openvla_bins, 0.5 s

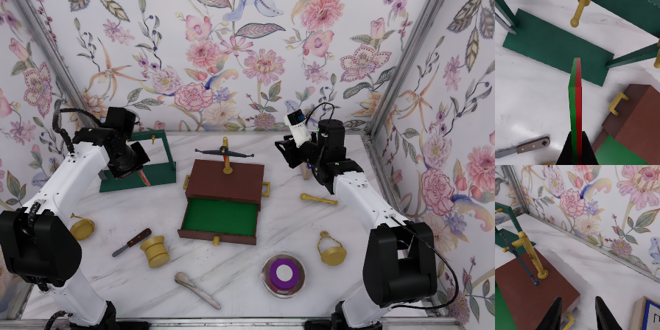R 103 -68 855, -58 -33 75, 79 -47 40, 32. L -331 7 871, -7 25 97, 83 -51 19, 6. Camera 865, 0 -64 -77

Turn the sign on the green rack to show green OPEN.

128 128 128 128 128 128 87 128 125 132 136 95 1 0
